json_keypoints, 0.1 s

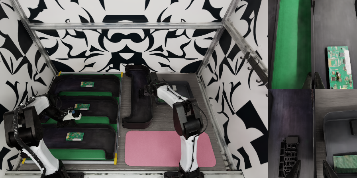R 511 -164 89, 57 3 -82, -2 -100 -5, 37. L 280 299 61, -10 -56 -83, -99 2 11, 4. Camera -104 -43 911, 61 -1 -79, -1 -100 1
{"right": {"points": [443.4, -167.7, 187.6, 511.9, -135.5, 90.2, 510.7, -192.6, 87.3]}, "left": {"points": [292.6, 365.9, 160.0, 268.4, 299.6, 62.3, 292.1, 299.1, 59.7]}}

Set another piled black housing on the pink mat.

{"right": {"points": [441.8, -169.9, 183.3, 508.4, -137.7, 84.7, 507.6, -194.0, 81.9]}, "left": {"points": [295.7, 367.6, 157.7, 277.4, 301.5, 58.8, 297.3, 301.2, 57.3]}}
